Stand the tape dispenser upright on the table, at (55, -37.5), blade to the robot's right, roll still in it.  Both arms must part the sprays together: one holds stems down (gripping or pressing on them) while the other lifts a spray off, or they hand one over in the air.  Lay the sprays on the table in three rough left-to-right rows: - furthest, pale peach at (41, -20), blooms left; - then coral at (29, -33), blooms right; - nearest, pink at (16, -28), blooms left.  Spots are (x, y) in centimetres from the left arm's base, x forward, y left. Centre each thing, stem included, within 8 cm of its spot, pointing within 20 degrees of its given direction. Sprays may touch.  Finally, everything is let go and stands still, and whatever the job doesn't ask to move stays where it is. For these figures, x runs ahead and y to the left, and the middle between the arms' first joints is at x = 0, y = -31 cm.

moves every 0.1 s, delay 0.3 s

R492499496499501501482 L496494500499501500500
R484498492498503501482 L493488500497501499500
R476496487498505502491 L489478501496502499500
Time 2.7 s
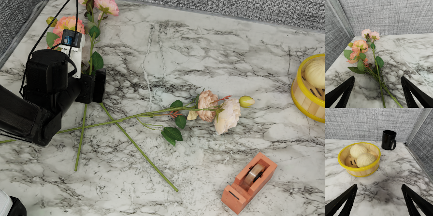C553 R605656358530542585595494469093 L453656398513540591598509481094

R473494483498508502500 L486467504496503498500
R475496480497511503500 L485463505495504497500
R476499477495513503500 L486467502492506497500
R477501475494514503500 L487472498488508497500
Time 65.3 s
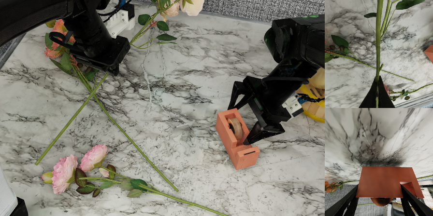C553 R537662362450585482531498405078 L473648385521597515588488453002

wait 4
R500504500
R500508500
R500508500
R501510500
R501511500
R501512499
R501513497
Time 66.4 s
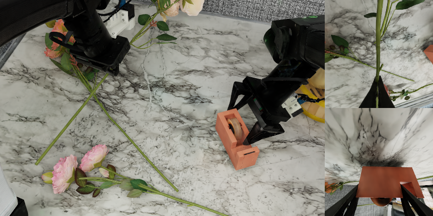C553 R537663363450585482531498405078 L473648385521597515588488453002

R501513497
R501512497
R500509498
R500508497
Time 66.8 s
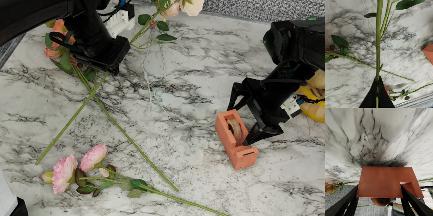C553 R537664363450585482531498405078 L473648385521597515588488453002

R501507497
R501507497
R501507498500500500516
R500505500500500500516
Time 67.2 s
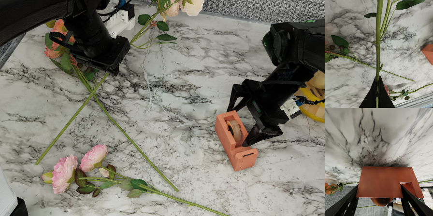C553 R537665363450585483531499405078 L473648385521597515588488453002

R500504501500500500514
R500503502
R500503502
R501503502
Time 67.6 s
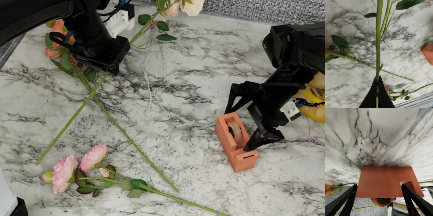C553 R537666362450585482531498405092 L473648385521597515588488453002

R501503502
R501503502
R500503502
R501503502
R501503502
R501502502
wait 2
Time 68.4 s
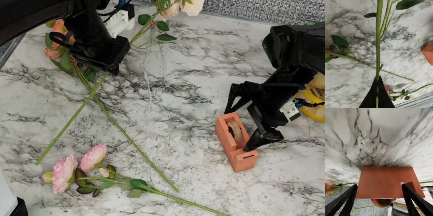C553 R537667362450584482531498405092 L473648385521597515588488453002

hold
hold
hold
hold
hold
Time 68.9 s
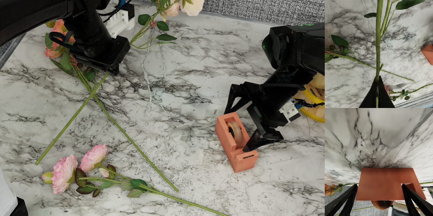C553 R537667363450585482531498405092 L473648385521597515588488453002

hold
R502496500
R504492501
R508486502
R512482501
R517478501
R519475501
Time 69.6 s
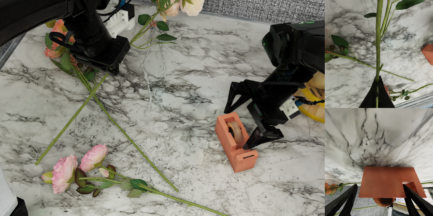C553 R537665364450585484532500405092 L473648385521597515588488453002

R517471498499499497500
R514469494499498494500
R509470486500495489500
R507469483502493486500
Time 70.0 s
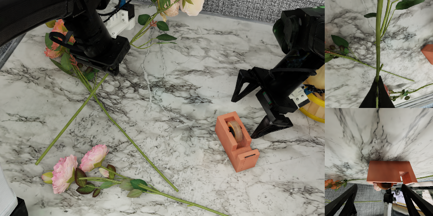C553 R542657367450585486531503405092 L473648385521597515588488453002

R505473479505490484500
R502472477509487483500
R502473480514485486500
R503479482517483488500
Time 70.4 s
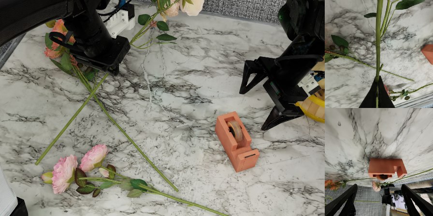C553 R544653365461591484536499407092 L473648385521597515588488453002

R504486487519482490500
R503491493520481491500
R503492497522481492495
R501490498523480493495
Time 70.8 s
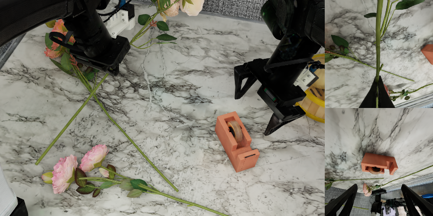C553 R542648358475596489552504415092 L473648385521597515588488453002

R500489499524479493495
R500488501524479494500
R500489502524479494500
R500490502524480493500
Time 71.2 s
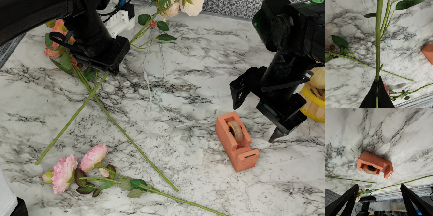C553 R542648355484599501569512428087 L473648385521597515588488453002

R499491503524480493500
R498490504525479494500
R499490505525479494500
R499490506525480494500
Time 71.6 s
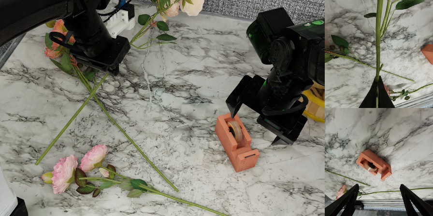C553 R542649351489598514583517447086 L473648385521597515588488453002

R498490507526480494495
R497490507526479494495
R497490508526479495500
R496488509526479495500
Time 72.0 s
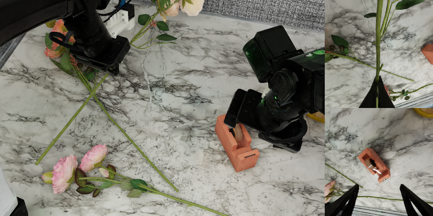C553 R542650349491595529593518469084 L473648385521597515588488453002

R496488510526479495500
R495488510526479495500
R495488510527479496495
R494488510527479496495
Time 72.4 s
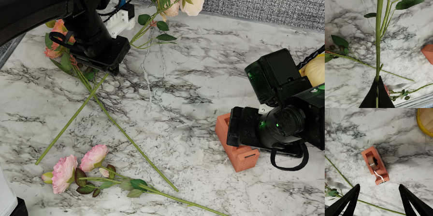C553 R542652348490590543599515493081 L473648385521597515588488453002

R494486511527479496500
R493484512527479496500
R492486513522485499500
R492487514517491501500
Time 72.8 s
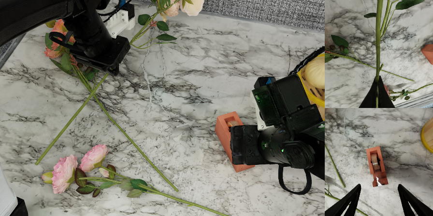C553 R542655347485582555598507516077 L473648385521597515588488453002

R492489514513495503500
R494493511510497503500
R496500508507498503500
R496503506505499503500
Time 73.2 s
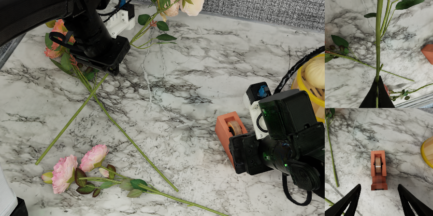C553 R541654349481575563596500529077 L473648385521597515588488453002

R496501505505499503500
R496497504505499503500
R497495503505499503500
R498495502504500503500
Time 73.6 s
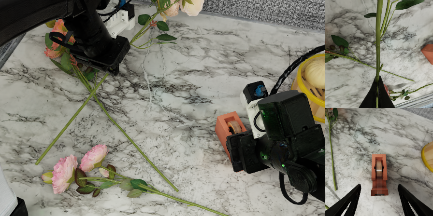C553 R540657351480574564595500530077 L473648385521597515588488453002

R498495502504500503500
R498496501504500503500
R498495501503500503500
R498494502503500502500
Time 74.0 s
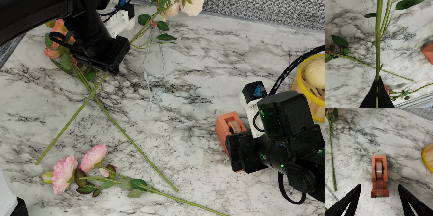C553 R540657351480573565595500530077 L473648385521597515588488453002

R498493502502500502500
R499494501
R500495501
R500497500
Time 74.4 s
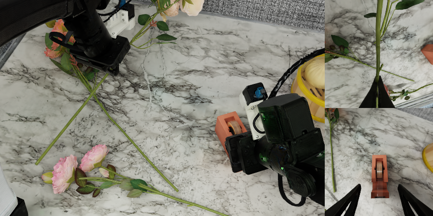C553 R540657351479572566595500530077 L473648385521597515588488453002

hold
hold
hold
R499507502
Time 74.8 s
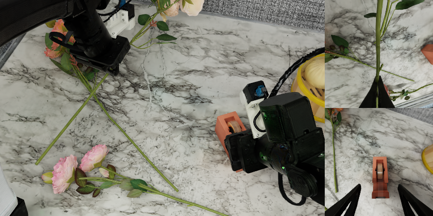C553 R539655351478571567595501531077 L473648385521597515588488453002

R499515505
R498524508
R499535509499499499500
R500539509
R499536511
R498527512
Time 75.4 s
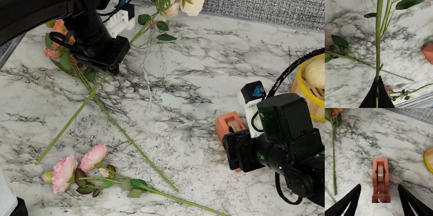C553 R538660353477571567595501531077 L473648385521597515588488453002

R498521511
R500513508
R501509504
R502508501
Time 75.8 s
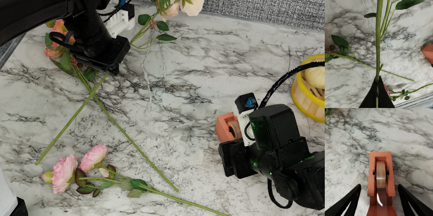C553 R538669356477571566595501531077 L473648385521597515588488453002

R503509500
R504510499
R504511498
R504510498498499498460
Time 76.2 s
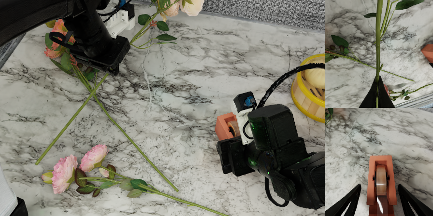C553 R537669357476569568595502531077 L473648385521597515588488453002

R502507498498499499460
R501502500499499500460
R500501500500500500460
R500501500500500500460
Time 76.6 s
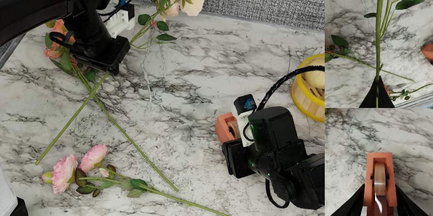C553 R538671357477571567595501532043 L473648385521597515588488453002

R500501500500500500460
R500491500
R500481500
R501472502
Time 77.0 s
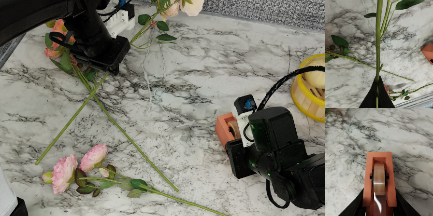C553 R538671357477571567595501532043 L473648385521597515588488453002

R501462504
R499464507
R496466510505500502490
R493468512507500503490
R492468514508500504490
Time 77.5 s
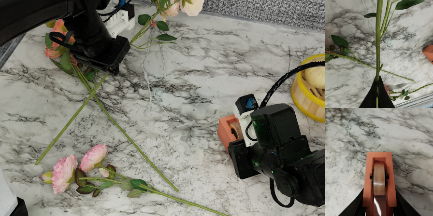C553 R540670354479575562595500532043 L473648385521597515588488453002

R492467514509500504490
R492467515509500504490
R492469514509500504490
R493476513507500504490
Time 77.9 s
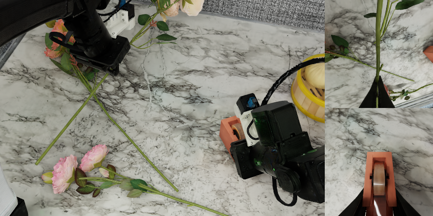C553 R540669354479577561595500532043 L473648385521597515588488453002

R495487507504500502490
R498497503
hold
hold
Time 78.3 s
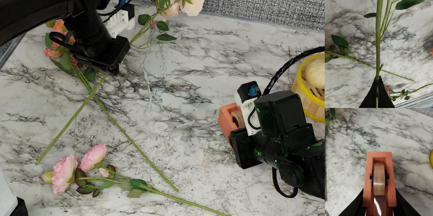C553 R539662357477572566595501532043 L473648385521597515588488453002

R501496512501496501490
R502491524501492501490
R504487535501486500490
R504490537499481499490
R502499530497476498490
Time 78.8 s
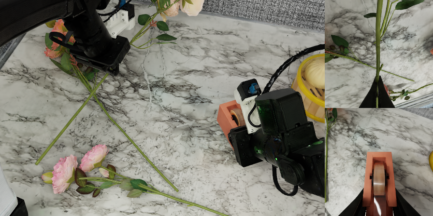C553 R539660360474570566594501535043 L473648385521597515588488453002

R500506524494473498490
R498509520493471498490
R497508519493470498490
R497507519493470499490
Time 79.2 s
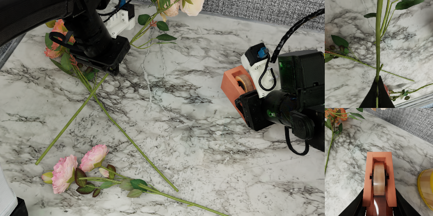C553 R543652376465567566588498548043 L473648385521597515588488453002

R496508518493470500490
R497512516492472501490
R497516513491474501490
R498523510489476502490
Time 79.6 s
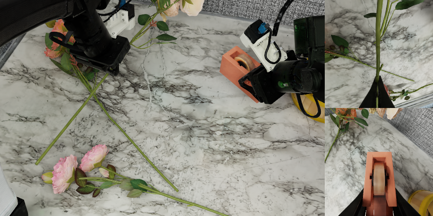C553 R545648389453568557574495567043 L473648385521597515588488453002

R497528507489478502490
R496528496489483503490
R496532490488483503490
R495531489488483504490
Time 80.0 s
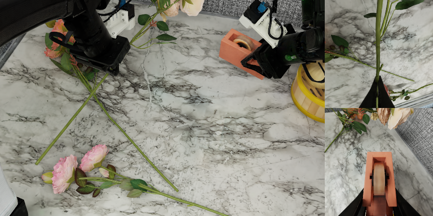C553 R546648402445568548559492580043 L473648385521597515588488453002

R495528493490484505490
R496529488489487505490
R496529482488490505490
R495527481489492505490
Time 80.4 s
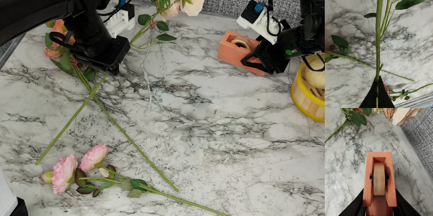C553 R547653406441570540548491587043 L473648385521597515588488453002

R494525482489493506490
R494523484490494506490
R494523485490495507490
R495524485490495507490
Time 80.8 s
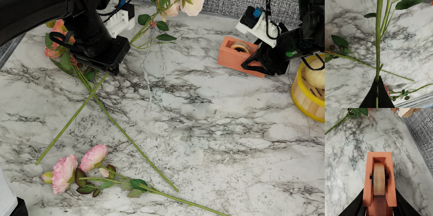C553 R547657406440572535543492590043 L473648385521597515588488453002

R495521485490495507490
R496519486490496506490
R496516485490497506490
R495513484490497507490
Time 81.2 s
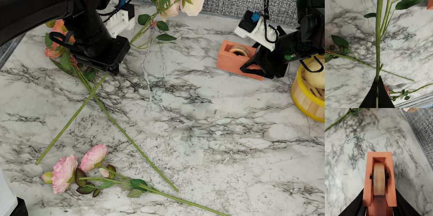C553 R547660406439572533540492591043 L473648385521597515588488453002

R495513484490497507490
R495513484490497507490
R496513485491498506490
R497510488492498504490
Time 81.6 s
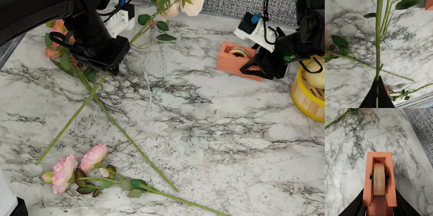C553 R547661406438571533540493592043 L473648385521597515588488453002

R497505491495499503490
R497502494497499502490
R498499498
hold
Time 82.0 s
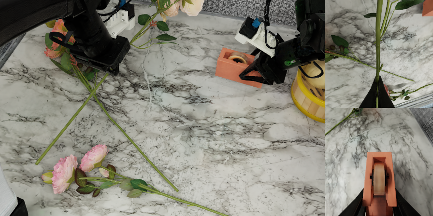C553 R546664403434571526538501592043 L473648385521597515588488453002

hold
hold
hold
R500506500
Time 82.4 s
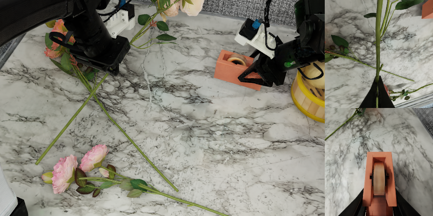C553 R546664402433570525538503593043 L473648385521597515588488453002

R500510500
R500514500
R500516500
R500517500
R500517500
R500518499
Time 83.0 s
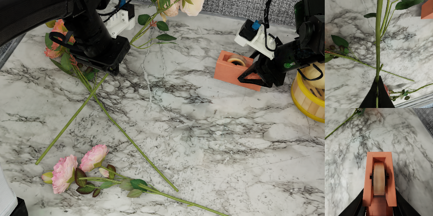C553 R546665402433570526538502593043 L473648385521597515588488453002

R500518499
R500515500
R500511500
R500509500
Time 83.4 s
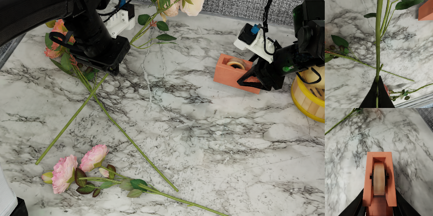C553 R546668402433570526538502593043 L473648385521597515588488453002

R500508499
R500508499500500499529
R500508499500500499529
R500506499499500499525
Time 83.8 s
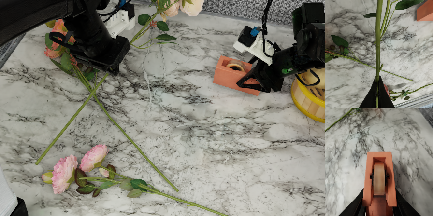C553 R546669402433570526538502593043 L473648385521597515588488453002

R502509497498501498500
R503510496497501498500
R503509496497501497500
R503506497498501498500
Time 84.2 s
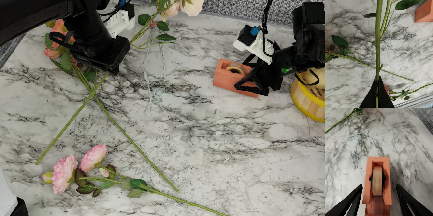C553 R545668403432568527537500593071 L473648385521597515588488453002

R503506498498501498500
R502505498498501498500
R502504499
R501503499
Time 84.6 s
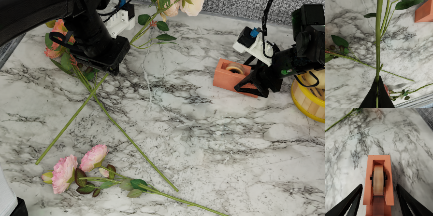C553 R546670402432569526537501593071 L473648385521597515588488453002

R500502499
hold
hold
hold
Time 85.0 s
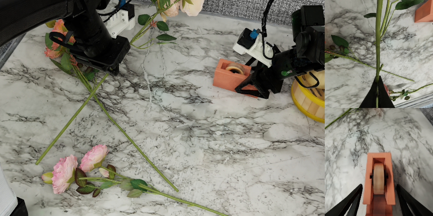C553 R546670402434570526538502593071 L473648385521597515588488453002

R503492499 L503501501500495501500
R505483498 L505502502501490501500
R508471497 L508503504501483501500
R512459499 L510504507501479501500
R515445501504500500500 L510505508501475501500
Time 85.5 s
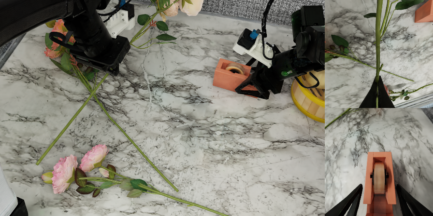C553 R546671401434571525538504592071 L473648385521597516589488456002

R516434502506500501500 L510507510501472502500
R514428499507499501500 L512509513501470502500
R512425497507499501500 L514509516501469502500
R498434487506501501500 L517509518502468502500
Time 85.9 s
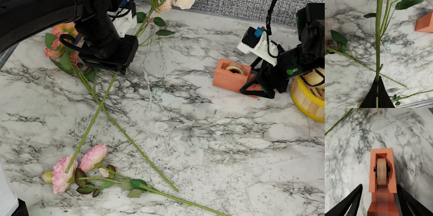C553 R550666400434572522539508592071 L478648385518596520596488473002

R484445478505503502500 L517509519503468502500
R475455471504506502500 L517509519503468502500
R469460475505508501500 L515509518503468502500
R467463480507511501495 L511508517504467503500
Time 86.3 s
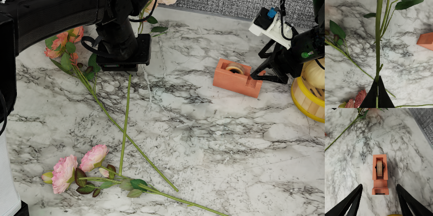C553 R552653396435572523540507591071 L485651388511597523599489499002

R470464484507513502495 L508508514503467504500
R474464485508516502494 L500507509502475505500
R475463488509517503500 L494506505501484505500
R474464487509518503495 L489506501500490506500
